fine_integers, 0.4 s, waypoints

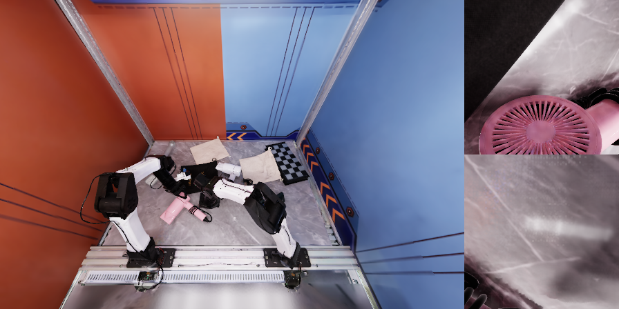R 222 80 27, -8 33 -94, 1 -94 -33, 0. L 276 223 56, -32 -42 -85, -44 -73 52, 79. Camera -54 -64 793, 65 0 -76, 0 -100 -1
22168,8022,2677,-28058,-266,1127,0,27565,22324,5601,25135,-7243,-2686,7930

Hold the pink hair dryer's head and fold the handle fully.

22187,8012,2677,-28058,-260,1126,0,27010,21299,3331,25334,-7057,-2086,7896
